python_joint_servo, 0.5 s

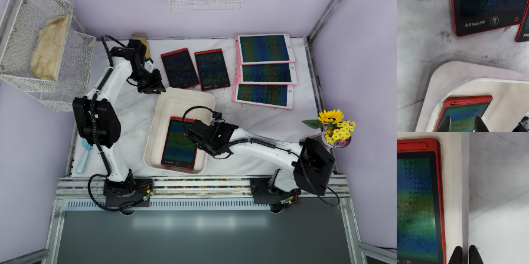R joints 62 91 63 -49 9 72, 169 -30 82, 22 12 -97, -17 -97 -16, 5. L joints -9 117 101 -71 25 -21, 391 168 116, -2 -44 -90, 20 -88 43, 20. Camera -45 4 911, 30 1 -95, -1 -100 -1
right.servo_j([1.081, 1.585, 1.095, -0.858, 0.153, 1.256])
right.gripper.move(0.005)
left.servo_j([-0.159, 2.049, 1.771, -1.236, 0.443, -0.365])
left.gripper.move(0.020)

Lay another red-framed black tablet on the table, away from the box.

right.servo_j([1.062, 1.623, 1.078, -0.837, 0.167, 1.305])
right.gripper.move(0.001)
left.servo_j([-0.260, 1.757, 1.576, -1.256, 0.395, -0.311])
